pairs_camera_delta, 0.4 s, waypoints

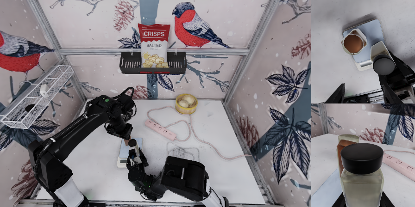R -110 257 760, -25 -61 76, 96 -27 10, 43. L -162 161 693, 3 65 76, 94 25 -25, 56. Camera 802, -1 -70 -71

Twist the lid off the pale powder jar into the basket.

R: position x=-4 y=-8 z=-3 rotation rx=+1.6 ry=-3.4 rz=+4.9 grip=-43 | L: position x=+27 y=+5 z=+5 rotation rx=-2.1 ry=-0.1 rz=+0.7 grip=+1
